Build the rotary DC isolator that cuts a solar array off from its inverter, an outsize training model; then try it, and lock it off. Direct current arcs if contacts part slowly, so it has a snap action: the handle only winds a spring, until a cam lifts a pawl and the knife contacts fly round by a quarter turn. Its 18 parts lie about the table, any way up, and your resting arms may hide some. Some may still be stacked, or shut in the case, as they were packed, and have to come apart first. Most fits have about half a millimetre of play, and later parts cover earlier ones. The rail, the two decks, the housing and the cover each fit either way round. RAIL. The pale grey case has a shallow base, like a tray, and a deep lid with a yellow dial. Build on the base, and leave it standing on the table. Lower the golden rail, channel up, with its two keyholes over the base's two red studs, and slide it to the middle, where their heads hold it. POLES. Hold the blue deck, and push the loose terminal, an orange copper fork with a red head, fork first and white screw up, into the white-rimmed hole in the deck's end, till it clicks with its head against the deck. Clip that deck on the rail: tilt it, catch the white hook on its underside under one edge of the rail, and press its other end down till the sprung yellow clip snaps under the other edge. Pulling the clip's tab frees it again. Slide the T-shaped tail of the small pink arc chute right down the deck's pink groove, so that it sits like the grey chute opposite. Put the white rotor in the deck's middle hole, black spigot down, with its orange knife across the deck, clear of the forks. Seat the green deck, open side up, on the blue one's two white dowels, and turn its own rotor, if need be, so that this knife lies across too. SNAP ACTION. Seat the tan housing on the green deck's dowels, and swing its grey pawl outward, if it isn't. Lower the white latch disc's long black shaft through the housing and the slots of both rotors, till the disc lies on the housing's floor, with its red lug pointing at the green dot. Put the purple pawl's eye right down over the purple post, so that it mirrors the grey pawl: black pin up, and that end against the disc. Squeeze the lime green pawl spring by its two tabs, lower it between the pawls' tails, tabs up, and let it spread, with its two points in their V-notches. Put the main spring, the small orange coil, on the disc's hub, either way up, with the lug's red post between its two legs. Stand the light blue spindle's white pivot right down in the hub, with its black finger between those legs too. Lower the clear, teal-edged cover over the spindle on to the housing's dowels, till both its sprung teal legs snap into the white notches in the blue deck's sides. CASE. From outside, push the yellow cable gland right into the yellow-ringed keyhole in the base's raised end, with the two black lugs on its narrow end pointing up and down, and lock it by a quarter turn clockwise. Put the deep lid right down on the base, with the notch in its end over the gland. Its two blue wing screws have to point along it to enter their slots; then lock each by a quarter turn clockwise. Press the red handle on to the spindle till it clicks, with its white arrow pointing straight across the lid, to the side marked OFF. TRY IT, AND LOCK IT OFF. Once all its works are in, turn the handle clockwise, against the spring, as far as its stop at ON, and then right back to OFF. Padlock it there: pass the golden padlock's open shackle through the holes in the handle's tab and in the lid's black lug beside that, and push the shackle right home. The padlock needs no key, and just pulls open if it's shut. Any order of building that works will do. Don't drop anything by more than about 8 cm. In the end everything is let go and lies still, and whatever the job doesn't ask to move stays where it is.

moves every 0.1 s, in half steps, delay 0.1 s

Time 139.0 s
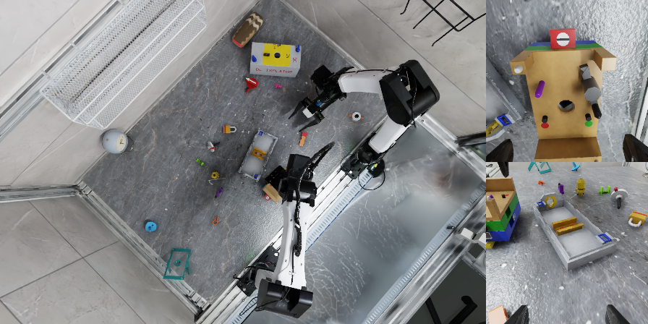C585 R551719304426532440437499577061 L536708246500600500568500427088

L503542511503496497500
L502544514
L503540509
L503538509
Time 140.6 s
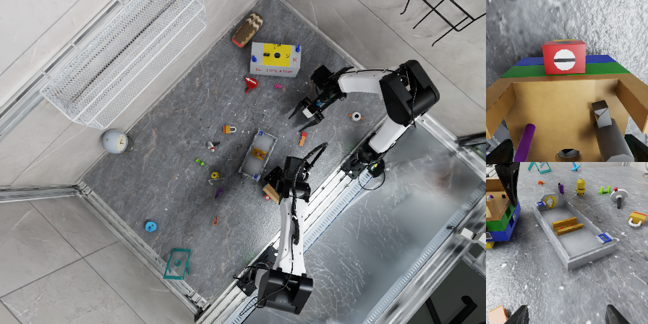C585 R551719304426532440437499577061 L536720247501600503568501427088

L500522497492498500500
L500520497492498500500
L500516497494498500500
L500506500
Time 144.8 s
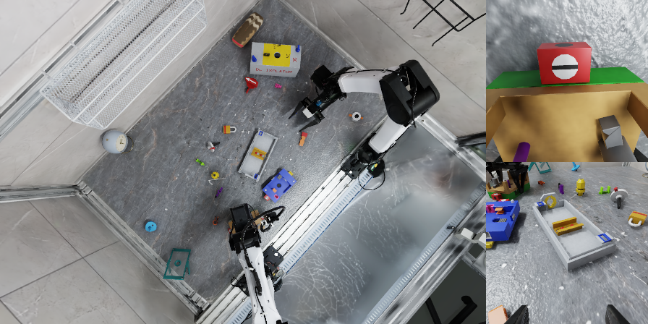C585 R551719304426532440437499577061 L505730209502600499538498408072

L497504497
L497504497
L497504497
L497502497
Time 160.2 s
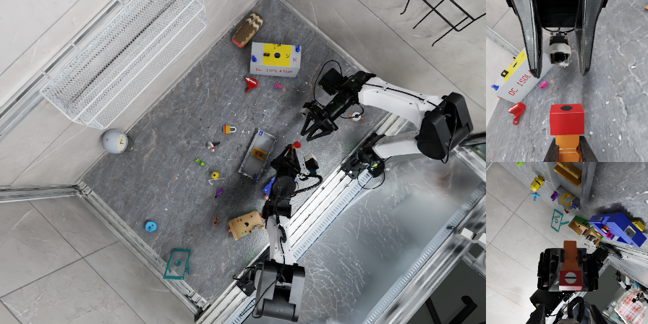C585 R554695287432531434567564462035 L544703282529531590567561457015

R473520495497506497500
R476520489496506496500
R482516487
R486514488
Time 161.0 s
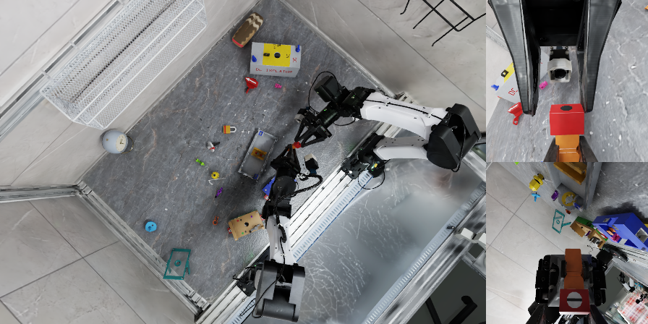C585 R549697282431530434567563459035 L544703282529531590567561457015

R496514498
R499514501
R499516501
R500516500
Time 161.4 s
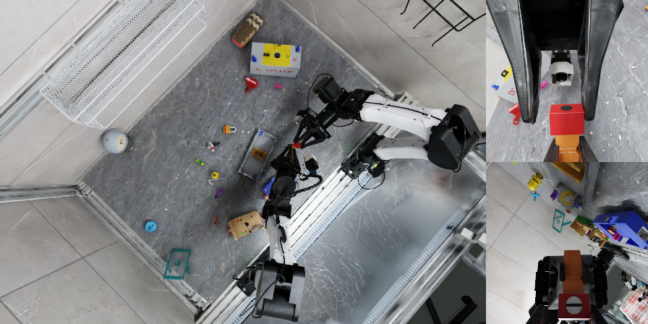C585 R548697282431530434567561458035 L544703282529531590567561457015

R500516500
R500514500
R499512501
R499508501
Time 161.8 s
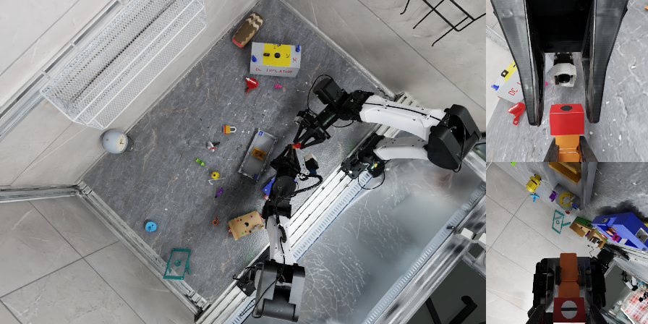C585 R548698282431530434567561458035 L544703282529531590567561457015

R499506501
hold
hold
R501500499500500500465
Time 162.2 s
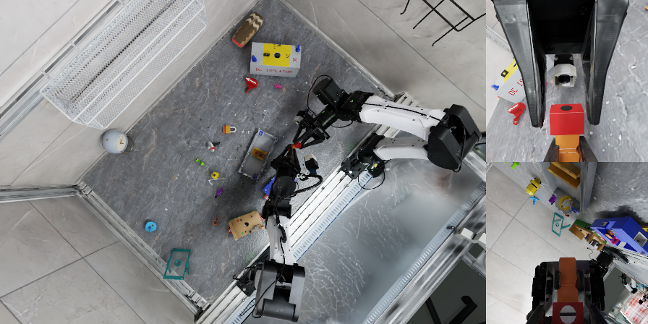C585 R548699282431531435567561458035 L544703282529531590567561457015

R501500499500500500465
R501500499500500500480
R501500499500500500480
R501500499500500500480
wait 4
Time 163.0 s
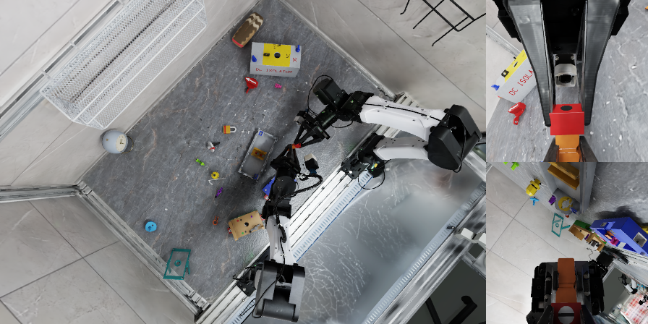C585 R548699282431532435567561458021 L544703282529531590567561457015

L500502500500500500514
L500500500500500500513
L500502500500500500511
hold
hold
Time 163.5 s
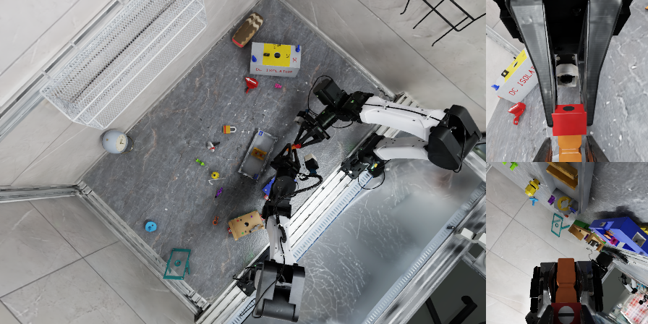C585 R548699282431532435568561458021 L544703282529531590567561457027

hold
L498502486
L495500474497502500500
L487502449491502503500
L481502433487502501500
L477526417469502505540
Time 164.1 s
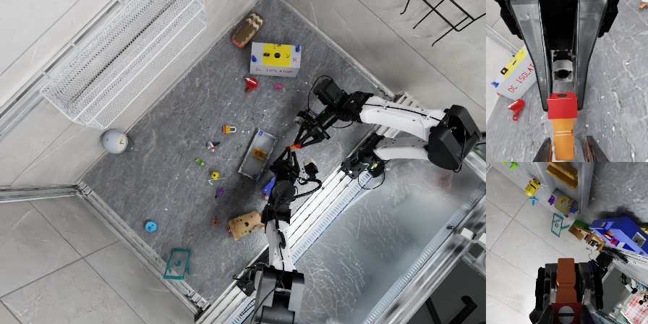C585 R548699282431532435567561458021 L543702277529532590567561457027

L474556412453504509540
L470572396433506508540
L465582376419506508522
R500506500522490518490 L457580362409506503513
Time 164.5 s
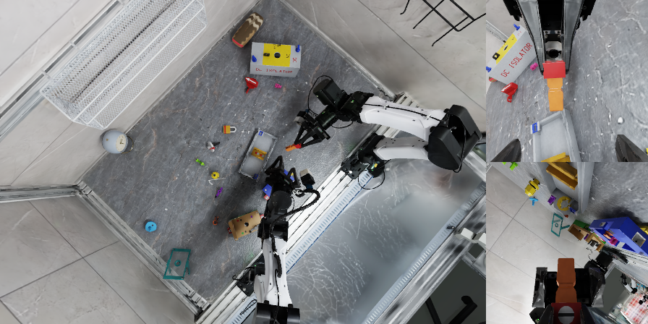C585 R548699282431532435568561458021 L538702265529545584566555448081

R503512497544482535490 L457570356404506497500
R509524492569470556490 L457560367408504490500
R512534486585462566490 L461552372414504485500
R516542482596456575490 L471552385425504482500
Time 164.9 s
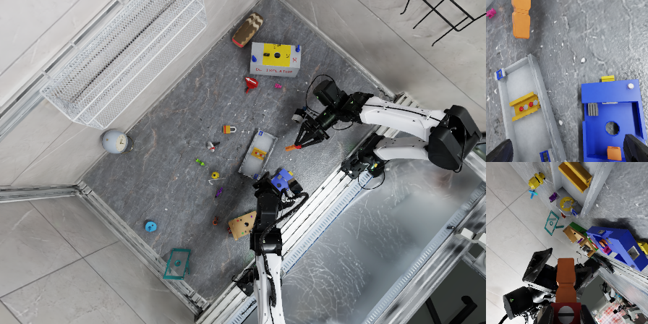C585 R549701281432533435559578478021 L529707249527572564568532434088

R516544482604452581490 L479544396434504480500
R516544482607448584490 L489534419450506482500
R515544483608446588490 L495526439459506483500
R513544485608444588490 L504520458472506488500
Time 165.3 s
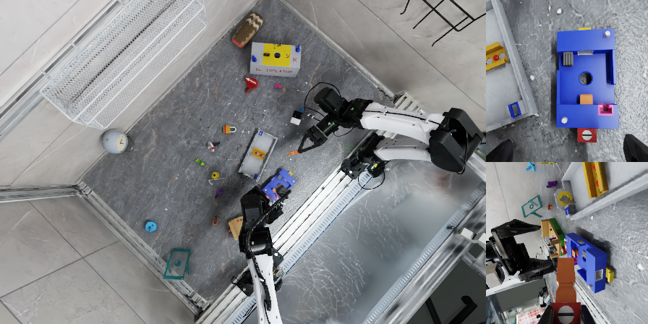C585 R553707276434539435526592529021 L522712238531584545571511431088

R513544485608442588490 L509514469479506490500
R513542485607442586490 L512508478486506491500
R513542485605440585490 L510506482486506491500
R513540485598442580490 L510506485487504493500
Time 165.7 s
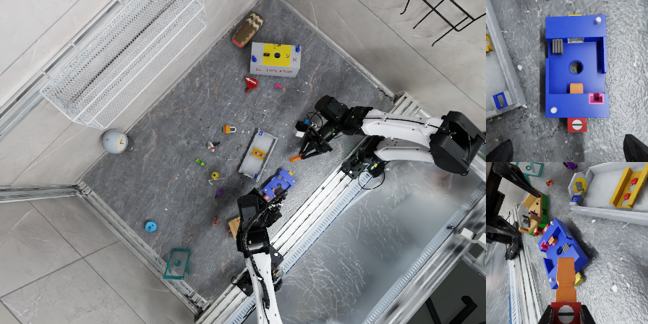C585 R556713273436544437477568570021 L522713235533586540571506430088

R512540486590444575490 L509506486487504493500
R507534490577452564490 L507506487489504494500
R504528493568460557490 L506504489493502496500
R500528497550472544490 L503502492
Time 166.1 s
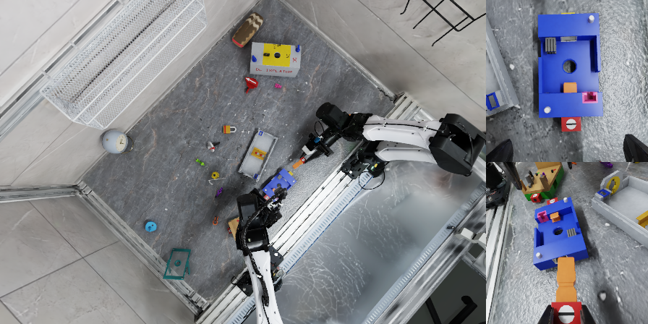C585 R558718269438548438440522577021 L523713234535586536570502429088

R500532500535480531490 L502502496
R501538501519490515490
R504544499508494503490
R506532497
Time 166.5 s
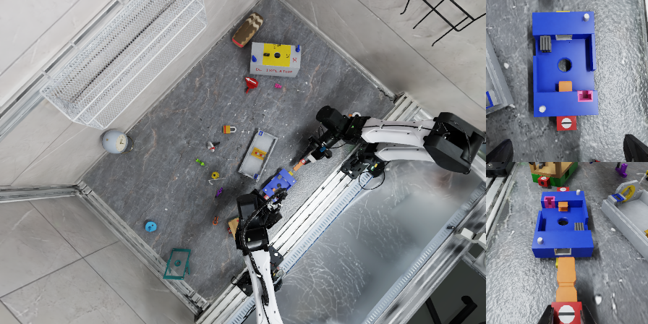C585 R559723269437549439430500572021 L523714233536586535570500428088

R503520500
R500510500
R503510500
R503510500
